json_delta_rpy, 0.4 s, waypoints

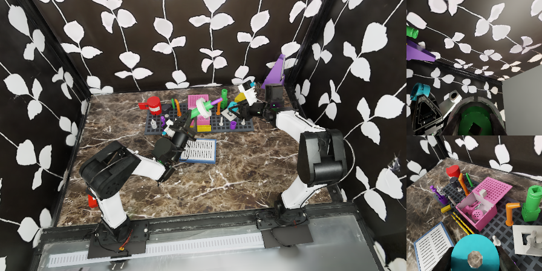R 421 -171 189, 54 73 -43, 67 -68 -31, 40. L 357 10 242, 84 -48 27, 3 53 85, 28. Camera -160 3 880, 55 -4 -84, -9 -100 -1

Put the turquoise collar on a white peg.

{"right": {"position": {"x": 44.9, "y": 32.1, "z": -72.8}, "rotation": {"roll": -18.7, "pitch": -2.1, "yaw": 3.4}, "grip": 0.00}, "left": {"position": {"x": -0.1, "y": -0.2, "z": 0.0}, "grip": 0.00}}
